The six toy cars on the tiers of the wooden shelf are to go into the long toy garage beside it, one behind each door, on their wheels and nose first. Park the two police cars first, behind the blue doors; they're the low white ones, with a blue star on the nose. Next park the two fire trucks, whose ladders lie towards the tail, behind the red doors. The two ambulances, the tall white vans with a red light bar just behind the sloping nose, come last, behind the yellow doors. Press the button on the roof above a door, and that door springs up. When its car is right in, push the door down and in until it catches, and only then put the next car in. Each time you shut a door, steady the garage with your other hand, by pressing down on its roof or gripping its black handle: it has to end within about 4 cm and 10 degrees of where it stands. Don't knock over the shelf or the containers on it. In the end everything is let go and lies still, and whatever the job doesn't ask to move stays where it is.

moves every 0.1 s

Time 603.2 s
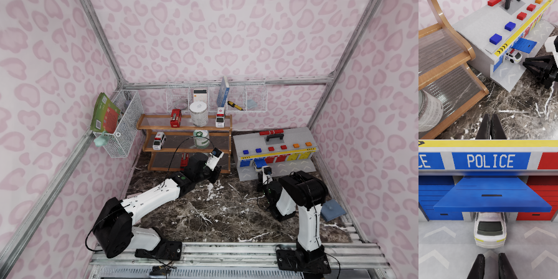C547 R561710379490527596599499511012 L505670367561553559570500428000

R498504515 L537476519503493495500
R498506518 L542479518503494496500
R497508518498498498500 L544485518501494498500
R498509518497498498500 L542489518500494499500
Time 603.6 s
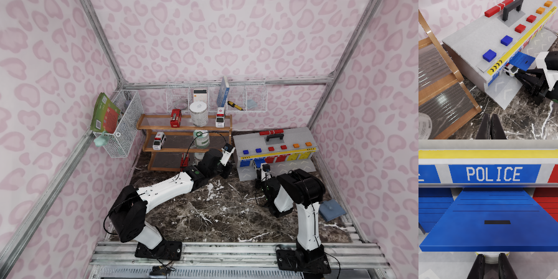C547 R560709384490524597599499510012 L517668372559552562573500431000

R498511517496498497500 L539490517499494500500
R498512516495497497500 L535493520499494500500
R498513516494497497500 L534495523499494501500
R498513516495498498500 L533496525499495501500
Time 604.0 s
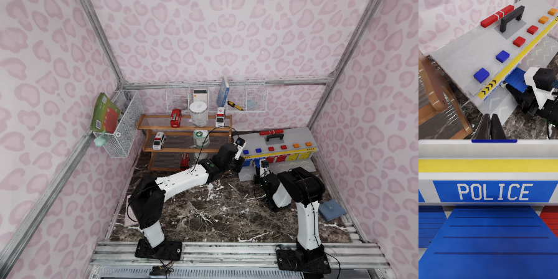C547 R559708391490523597599499510012 L532667379555553564576500435000

R498512517495498498500 L529497530499494501500
R498513516495498498500 L524498533499494501500
R499511516495498498500 L521499535499494501500
R500511511496499498500 L519501537498494501500
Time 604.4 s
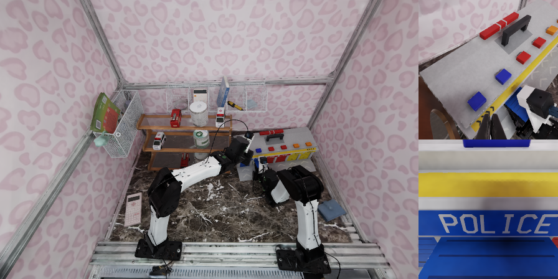C547 R559708396490523597599499510012 L542667389552554566578500438000

R501513506495499498500 L518503539498494502500
R501514502495499498500 L512503534498494502500
R503510487494499498500 L510504533498494502500
R505505472494500498500 L511505531498495502500
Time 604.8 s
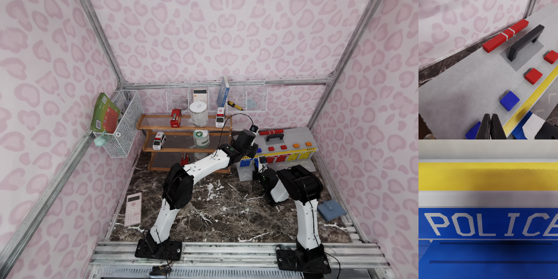C547 R559710396490525596599499510012 L548668398549555567581501441000

R505504472494500499500 L509503525498496502500
R505498468495500499500 L506506523498496502500
R505497466494501500500 L504508520498496502500
R504498469494501500500 L504506518499496501500
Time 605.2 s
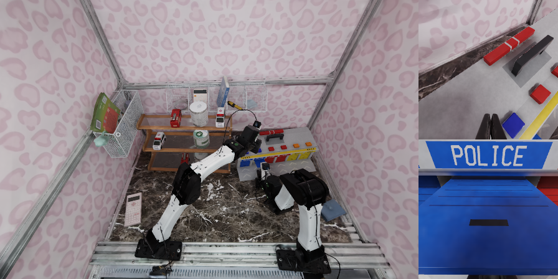C547 R561712385491531594599498510012 L553669405548555568582500442000

R505494468495501500500 L502504511499498501500
R505494469496501499500 L499503504
R505497466494500499500 L499498502500500500500
R504498477496500499500 L499496502
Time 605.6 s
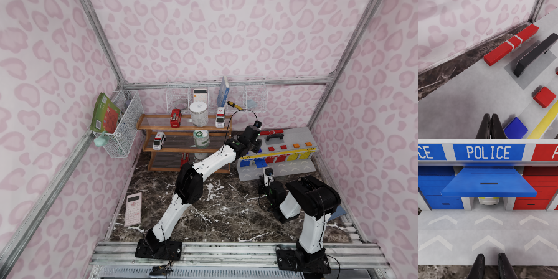C547 R562709375491535593599498510012 L554671407546557568582501443000

R503496482497500499500 L500496502
R502497483 L500496502
R501496482 L500496502
R501495486 L500496502
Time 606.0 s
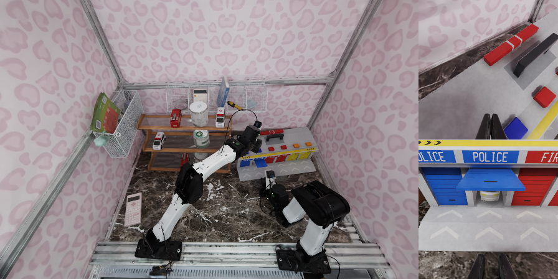C547 R562706369490535593599498511012 L554671407546557568582501443000

R502498489 L500496502
R502499494499500500500 L500496502
R501499499 L500496502
R500498502500500500500 L500496502
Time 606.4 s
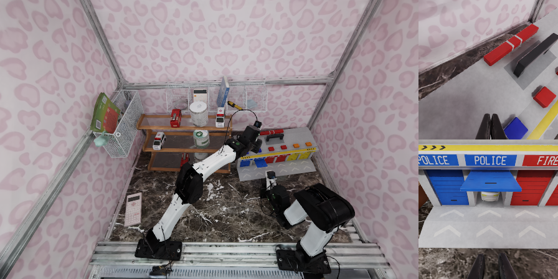C547 R562705368490535593599498511012 L554671407546557568582501443000

R499496505501500501500 L500496502
R499495505 L500496502
R499496505 L500496502
R499496504 L500496502
R499497504 L501496501
R499497504 L501497500
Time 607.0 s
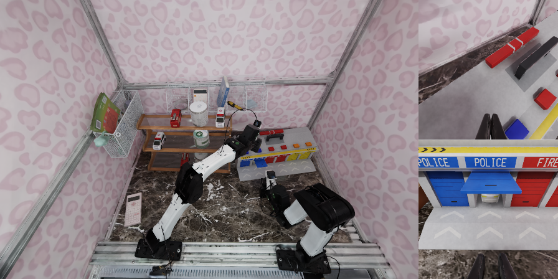C547 R562705368490534594599499511012 L554670407547556569582501443000

R499497504
R499498503
hold
hold
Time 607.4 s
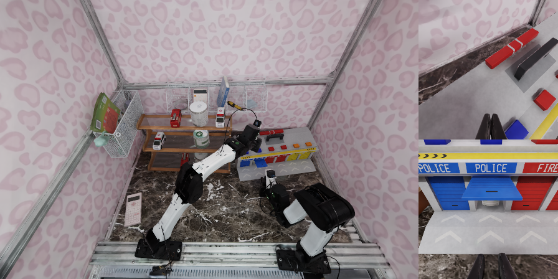C547 R562704369490533594599499511012 L554670407547556569582501443000

hold
hold
hold
hold
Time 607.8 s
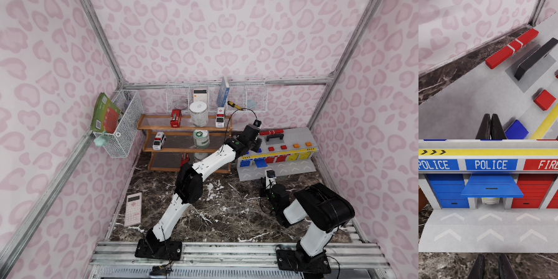C547 R562705369490534593599499511012 L554670407547556569582501443000

hold
hold
R500498500
hold
hold
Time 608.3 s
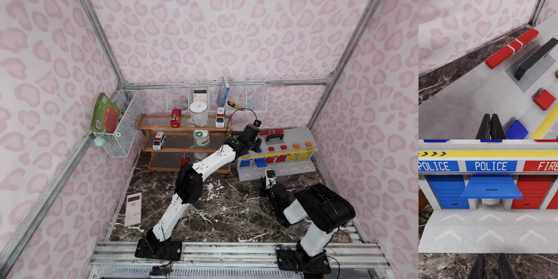C547 R562704369490534594599499511012 L554670407547556569582501443000

hold
hold
R504495499496499498540 L501512503
R508491499492498497540 L501523507501501500500
R512478500492498497540 L500536507500501501500
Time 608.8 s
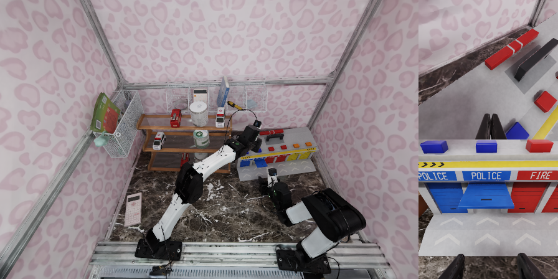C547 R564699370491534594600500510056 L554672408547555569582500443000

R514476500491497497521 L497545507498501503500
R512481499491497497512 L495539505497501504500
R509485500491497497500 L495535503496501505500
R506485501493496498500 L494536500495501506500
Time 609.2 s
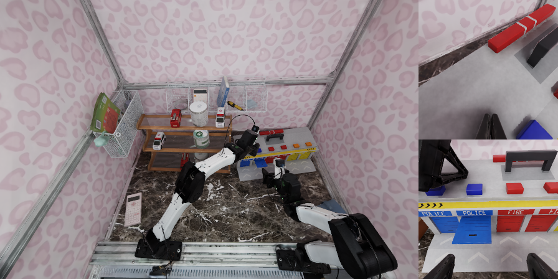C547 R568685372491533594600501510072 L553681409546558567582501443000

R503490501494497498500 L494533498496501506500
R502493514497497500500 L493534497495500507500
R499496527499497501500 L492537496494500508500
R500496538500497502500 L490540494492500509500
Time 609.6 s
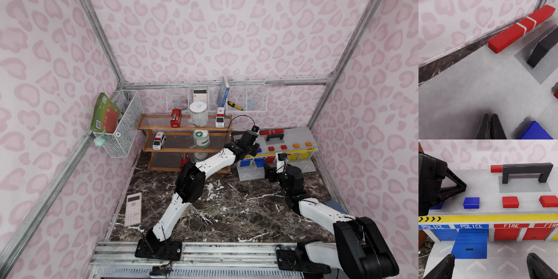C547 R570681377489534593599502511072 L553681409546557568582501443000

R498497529501497502500 L490540494492500509500
R497510519503496502500 L490541494492500510500
R496526511505496503500 L489542494492500510500
R497531508503497502500 L489542494492500510500
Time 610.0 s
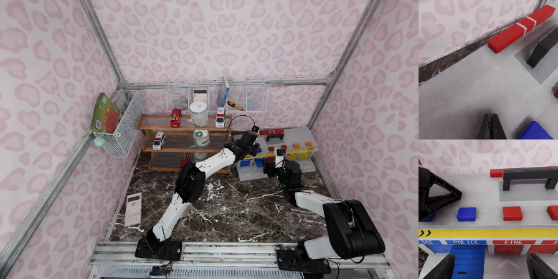C547 R570685384487533593599505513072 L553681409546557568582501443000

R497539502502497502500 L489542494492500510500
R497533502505497502500 L489543493491500510500
R498525502505497502500 L489544493491500510500
R498528509504498502500 L489544493491500510500
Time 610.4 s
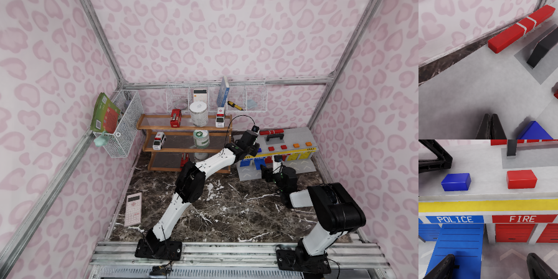C547 R570697385484533593599506515072 L553681409546557568582501443000

R497526517505498503500 L489544493491500510500
R497520516504498502500 L489544493491500510500
R501523517502501501500 L488545493491500511500
R505522518500503501500 L488545493491500511500
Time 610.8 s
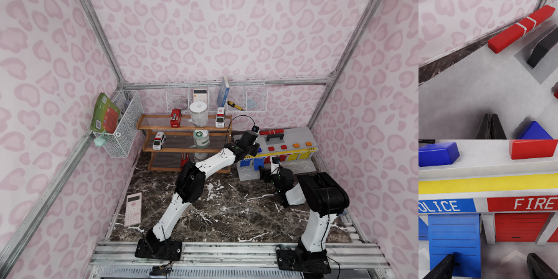C547 R570705389483533593598508515072 L553681409546557568582501443000

R506523517499504501500 L488546493491500511500
R506534505493510499500 L488547492490500511500
R506541494488515497500 L488548492490500511500
R506535493489514497500 L488547492490500511500
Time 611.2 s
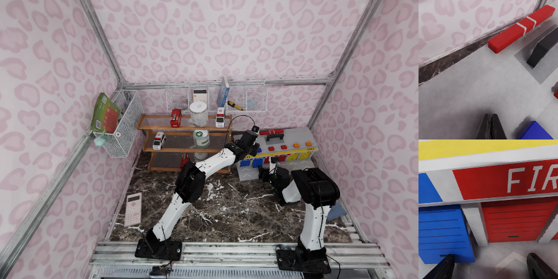C547 R571711392490536593599508507072 L553681409546557568582501443000

R507535491489517496500 L487548492490500511500
R510540488486522496500 L487550492490500512500
R506538489487524496500 L487550491490500512500
R503536490488525496500 L487550491489500512500
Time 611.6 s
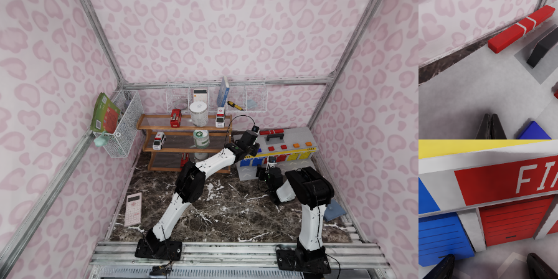C547 R571711393508536593599506490072 L553681409547556568582501443000

R499530492491520497500 L488549492490500511500
R494524495493515497500 L489547493491500510500
R493509498498504498500 L494524496495500506500
R491494503503496499500 L500501499499500501500
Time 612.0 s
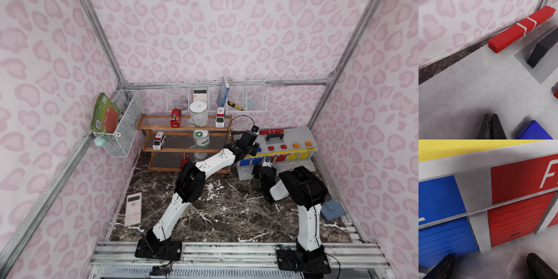C547 R569712394519536591597505477072 L553681410547556569582501443000

R494492496502490499500 L500488494
R496489488501487498500 L500475491499500501500
R498488483500486498500 L501464489
R501488480498485497500 L503450491502499497500
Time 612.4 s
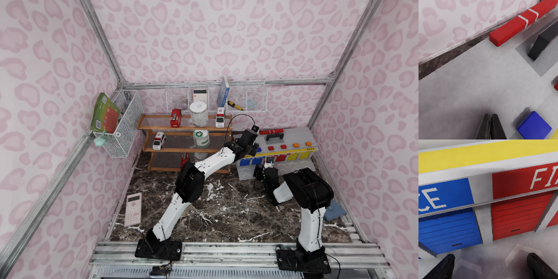C547 R568709391509536593599506488072 L551680408544561566582503443000

R502491478495484496500 L505437493505498493500
R502489475493485495500 L506452495505499494500
R499488475492486495500 L506470496504500495500
R496494480492488496500 L505479497503500496500
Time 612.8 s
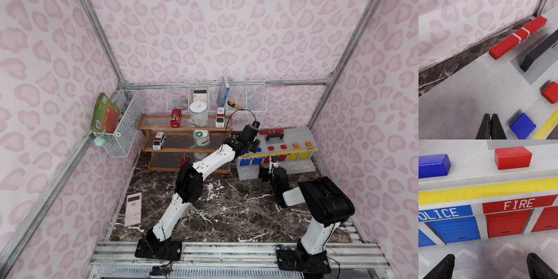C547 R570700386499536593600504499072 L552673408545559567582502443000

R496498484493491496500 L505478497503500496500
R499505486493493496500 L505478497503500496500
R500504487494495497500 L506477498504500496500
R501501488496496497500 L506476499504500495500
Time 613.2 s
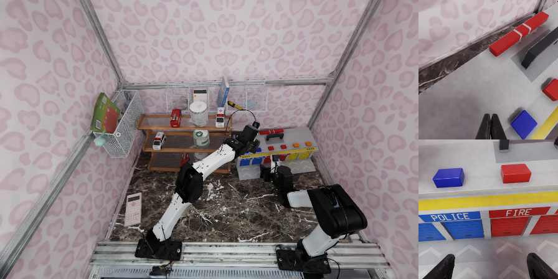C547 R570696384495538592600503505072 L551674408544561566582502443000

R501500490497497498500 L507475499505500494500
R501502491497497498500 L507476499504500495500
R501503491497498498500 L506479499504500495500
R500504494498499498500 L504481500504499496500
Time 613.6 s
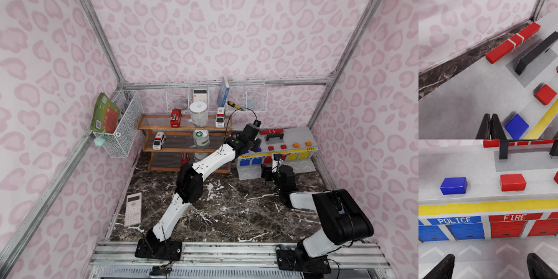C547 R570693383493538592600503506072 L553671407546558567582501443000

R499503497499499498500 L501490500502499498500
R499505499 L498493501
R499505498 L498494501
R499505498 L498494501
R499505498 L498494500
R499505498 L498494500
R499505498 L499495500
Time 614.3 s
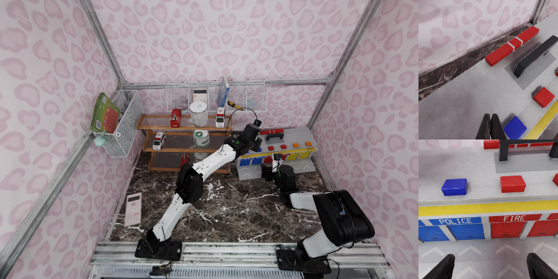C547 R570693383493538592600503506072 L553670407546557568582501443000

R499505499 L498495500
R499505499 L498495500
R499505499 L499495500
R500504499 L499497500
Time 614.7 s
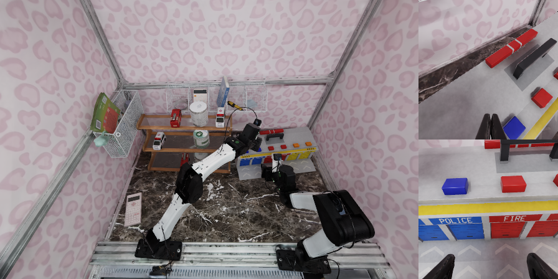C547 R570693383493538592600502507072 L553668407546556569583501444000

R501504499
R500504499
R500504499 L500502501
R500504499 L500502501
R500504499
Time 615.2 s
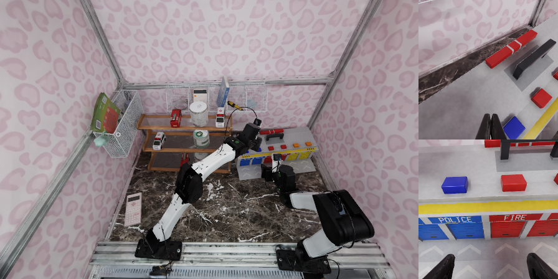C547 R570693383493538592600502507072 L553668407546556569583501444000

R500503499
hold
hold
hold
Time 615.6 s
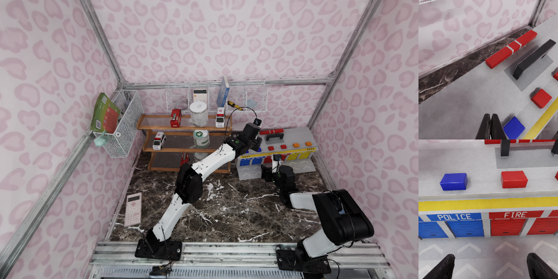C547 R571694383493539592600501507072 L553668407547556569583501444000

L500502500
L500503500
L500504499
L500504499
L500504500
L499504500
L499504500
R501496498494499499460 L496505492501497499540
